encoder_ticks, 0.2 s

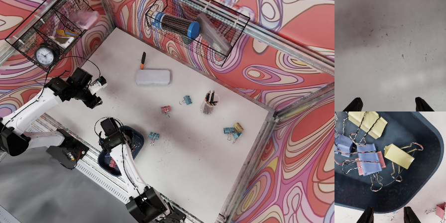R joints 65 104 87 -66 7 -59, 179 18 121, 18 6 -98, 82 54 18, 32. L joints -3 75 61 -61 3 12, 265 279 137, 27 -8 -96, -26 -97 1, 56. Camera 156 -215 1037, 26 16 -95, 53 -85 0
2783,3230,3043,1296,2132,1371,32,2009,2896,2746,1349,2082,2184,56

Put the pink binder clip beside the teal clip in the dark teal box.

2728,3182,2960,1421,2207,1276,30,2009,2896,2746,1349,2082,2184,57
